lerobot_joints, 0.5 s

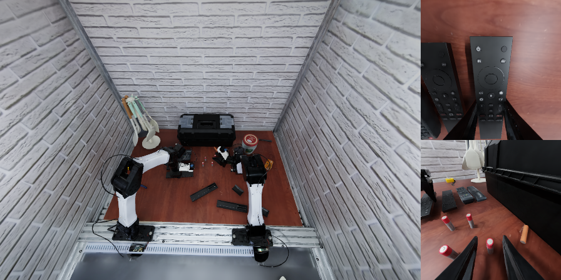R joints 7 133 63 46 -56 -19, 477 -115 34, 42 88 -24, 90 -43 -1, 42. L joints -26 116 80 -51 3 57, 337 123 24, 1 -8 -100, -99 -11 -1, 40. Camera -112 -102 932, 63 2 -77, 3 -100 -1
{"right_j1.pos": 7.1, "right_j2.pos": 132.9, "right_j3.pos": 62.8, "right_j4.pos": 46.2, "right_j5.pos": -56.3, "right_j6.pos": -19.4, "right_grip.pos": 45, "left_j1.pos": -25.5, "left_j2.pos": 116.2, "left_j3.pos": 80.2, "left_j4.pos": -51.3, "left_j5.pos": 3.2, "left_j6.pos": 56.5, "left_grip.pos": 43}

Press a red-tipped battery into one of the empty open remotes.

{"right_j1.pos": 7.1, "right_j2.pos": 132.9, "right_j3.pos": 62.8, "right_j4.pos": 46.2, "right_j5.pos": -56.3, "right_j6.pos": -19.4, "right_grip.pos": 44, "left_j1.pos": -25.4, "left_j2.pos": 116.1, "left_j3.pos": 80.3, "left_j4.pos": -51.6, "left_j5.pos": 3.8, "left_j6.pos": 56.6, "left_grip.pos": 32}
